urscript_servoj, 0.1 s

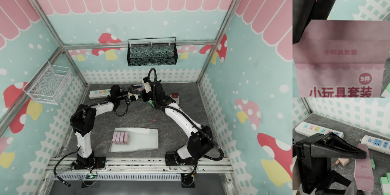R joints 28 81 70 -15 -9 6, 380 -68 281, 70 56 -44, 55 -82 -16, 31. L joints -27 117 73 42 48 60, 434 -48 220, 28 -96 -2, -51 -13 -85, 65. Camera -152 -93 922, 60 0 -80, -3 -100 -2
servoj([0.4945, 1.4175, 1.2285, -0.2701, -0.1651, 0.1050]) # right
rq_move(169) # right
servoj([-0.4694, 2.0415, 1.2814, 0.7314, 0.8364, 1.0428]) # left
rq_move(77) # left

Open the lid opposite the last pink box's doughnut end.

servoj([0.4914, 1.3995, 1.1970, -0.2837, -0.1657, 0.1106]) # right
servoj([-0.4694, 2.0415, 1.2814, 0.7311, 0.8387, 1.0428]) # left
rq_move(89) # left
